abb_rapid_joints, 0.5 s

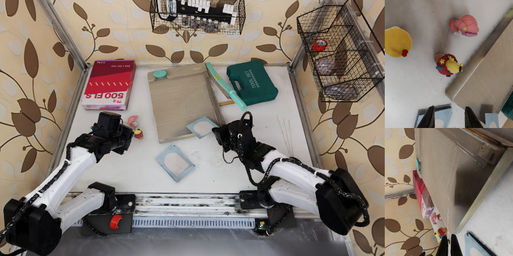R joints 37 57 20 6 3 92, 252 -119 131, 72 48 -51, -43 -26 -86, 1. L joints -20 54 36 -38 -1 -82, 239 221 129, 55 -18 -82, 72 -40 57, 29. Camera -185 -30 919, 50 0 -87, -3 -100 -2
T_ROB_R: MoveAbsJ [37.2,57.1,20.3,5.5,3.4,92.2], vmax, fine, tool0;
T_ROB_R: g_MoveTo 1.3;
T_ROB_L: MoveAbsJ [-20.1,54.3,35.6,-37.8,-1.0,-81.5], vmax, fine, tool0;
T_ROB_L: g_MoveTo 28.5;

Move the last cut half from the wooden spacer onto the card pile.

T_ROB_R: MoveAbsJ [52.0,58.5,25.7,-0.1,11.6,98.6], vmax, fine, tool0;
T_ROB_R: g_MoveTo 0.0;
T_ROB_L: MoveAbsJ [-18.0,55.2,38.1,-39.2,0.1,-79.1], vmax, fine, tool0;
T_ROB_L: g_MoveTo 29.6;
